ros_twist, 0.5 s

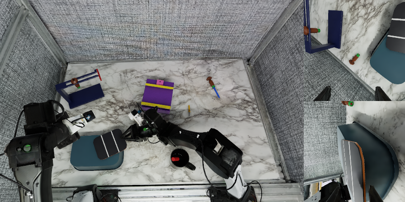R 252 173 84, -17 93 -33, 6 -33 -94, 34. L 247 344 283, 49 8 -87, -76 -44 -47, 57. Camera 32 49 914, 44 -1 -90, -2 -100 0

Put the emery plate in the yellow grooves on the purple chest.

right_twist: {linear: {x: -0.002, y: 0.014, z: -0.005}, angular: {x: 0.01, y: 0.00, z: 0.00}}
right_gripper: {position: 0.034}
left_twist: {linear: {x: 0.000, y: 0.000, z: 0.000}, angular: {x: 0.00, y: 0.00, z: 0.00}}
left_gripper: {position: 0.057}
